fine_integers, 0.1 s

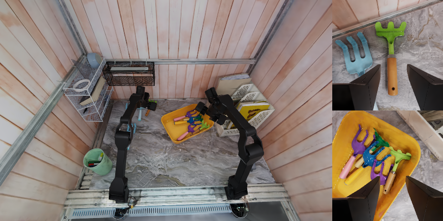R 410 -214 181, 31 0 -95, -55 -81 -18, 36. L 601 199 86, 52 -19 -83, -34 -94 0, 38. Camera -111 67 892, 63 -2 -77, -2 -100 0
41010,-21425,18073,-28643,9194,-4543,3618,60140,19909,8582,28682,-5094,8732,3761

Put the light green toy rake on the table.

41204,-18931,14769,-28668,11603,-2780,3703,60145,19903,8594,28689,-5094,8738,3760
